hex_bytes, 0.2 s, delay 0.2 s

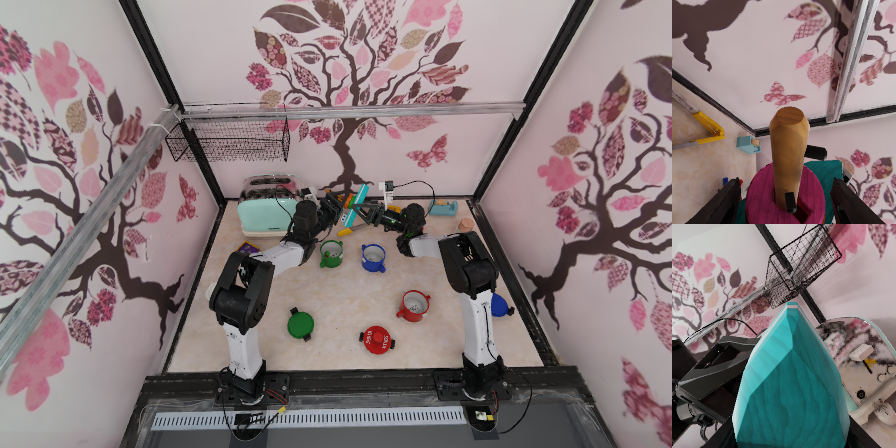R 62 644 624, -92 -21 32, 15 57 81, 58. L 15 631 636, 62 3 78, 21 -97 -13, 62. Camera 879, -1 76 65, 100 1 0

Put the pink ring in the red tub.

800800800800800800D1D800800800800800800567
